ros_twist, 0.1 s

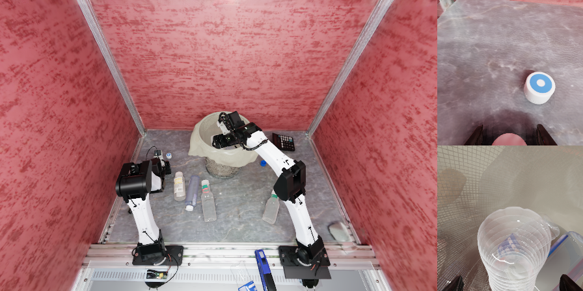R 476 46 193, 41 46 -79, 50 -84 -23, 77. L 468 380 14, 87 14 -48, 16 -99 1, 43. Camera -117 63 882, 64 -1 -77, 0 -100 1

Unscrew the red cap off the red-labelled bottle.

right_twist: {linear: {x: -0.012, y: -0.014, z: 0.112}, angular: {x: 0.15, y: -0.08, z: 0.01}}
right_gripper: {position: 0.077}
left_twist: {linear: {x: -0.008, y: 0.000, z: 0.067}, angular: {x: 0.00, y: -0.02, z: 0.00}}
left_gripper: {position: 0.044}
